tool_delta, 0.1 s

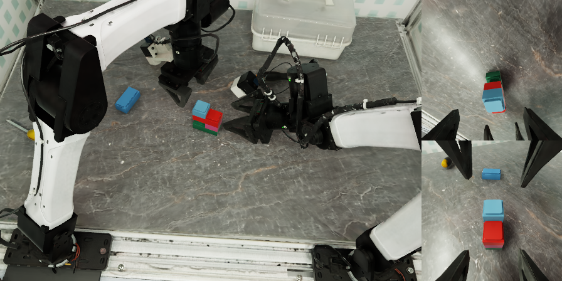R 70 618 420, -82 48 30, 36 2 93, 55. L -25 580 462, 5 100 -6, 55 3 83, 73. Camera 700, 3 87 50, 100 -3 0

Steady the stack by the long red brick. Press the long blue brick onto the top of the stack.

R504499499500502499501 L557494499502503549501
